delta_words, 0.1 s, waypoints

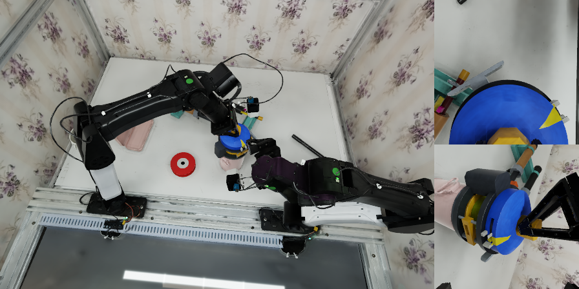R 112 573 296, -36 57 74, -25 -82 51, 76. L 70 611 404, 56 83 -1, 3 -4 -100, 30. Camera 839, 2 87 50, 100 -2 0

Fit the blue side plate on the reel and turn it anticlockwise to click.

R left 42 down 23 away 2 tipaway 6 ccw 2 tipleft 3 open 1 L left 1 down 2 near 1 tipleft 1 close 12
